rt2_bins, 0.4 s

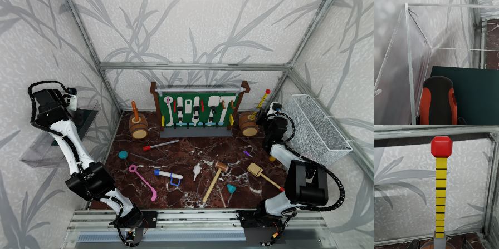R 486 -378 279, 99 -13 0, -13 -99 -7, 36. L 374 582 358, 67 37 -64, 16 -92 -36, 28. Camera -116 67 883, 64 -1 -77, -1 -100 1

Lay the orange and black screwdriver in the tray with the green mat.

0 128 128 128 128 128 128 154 129 127 128 126 129 129 140
